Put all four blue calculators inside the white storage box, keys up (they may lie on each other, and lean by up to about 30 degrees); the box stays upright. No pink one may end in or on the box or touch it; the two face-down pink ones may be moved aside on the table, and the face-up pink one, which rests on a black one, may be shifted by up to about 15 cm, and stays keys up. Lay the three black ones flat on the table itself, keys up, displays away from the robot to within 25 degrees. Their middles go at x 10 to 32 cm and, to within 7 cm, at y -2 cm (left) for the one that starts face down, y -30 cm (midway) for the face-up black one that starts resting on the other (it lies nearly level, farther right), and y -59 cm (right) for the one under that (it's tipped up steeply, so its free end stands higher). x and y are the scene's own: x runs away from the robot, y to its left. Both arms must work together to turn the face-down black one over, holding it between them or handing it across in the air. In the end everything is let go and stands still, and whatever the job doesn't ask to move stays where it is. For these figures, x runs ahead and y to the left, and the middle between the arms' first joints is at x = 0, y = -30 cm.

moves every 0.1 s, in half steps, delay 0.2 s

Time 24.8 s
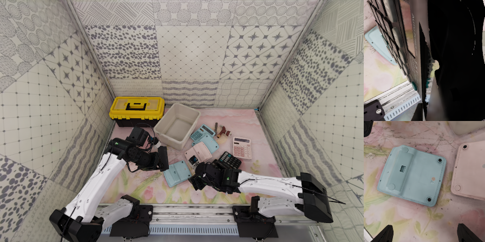C551 R515697318455578544572502570072 L477667317558582501581442495013

R455516494592434450500 L462526535428392521490
R453508492595436451500 L462530533428392521490
R454504486596442449500 L460536531426394524490
R455500482598446449500 L459542527425396526490
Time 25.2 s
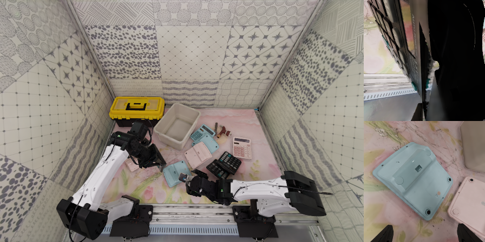C551 R508702315453567557537456582072 L474669323553585501573454551013

R457498479593454452500 L457552524421398528490
R463498481587462454500 L456562520419400531490
R468506488575474460500 L453580510414406535490
R473516491564480465500 L452594500408414538490
